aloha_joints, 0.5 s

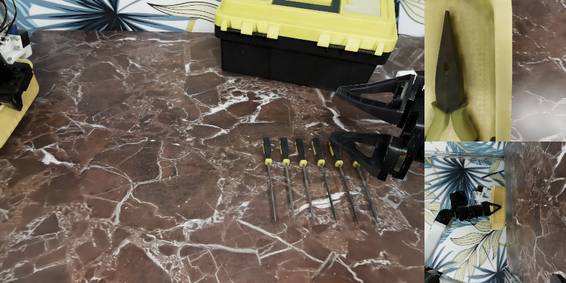R joints -3 61 20 22 -61 69, 273 -173 183, 51 85 -16, -2 -17 -99, 81. L joints 8 111 86 -53 -7 10, 405 383 73, 18 14 -97, -1 -99 -14, 4. Camera -9 -10 481, 63 3 -78, 3 -100 -1
[0.146, 1.931, 1.493, -0.921, -0.117, 0.169, 0.04, -0.057, 1.058, 0.352, 0.382, -1.060, 1.211, 0.88]

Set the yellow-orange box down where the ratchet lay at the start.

[0.151, 1.985, 1.457, -0.768, -0.111, 0.183, 0.00, -0.057, 1.058, 0.352, 0.382, -1.060, 1.211, 0.88]
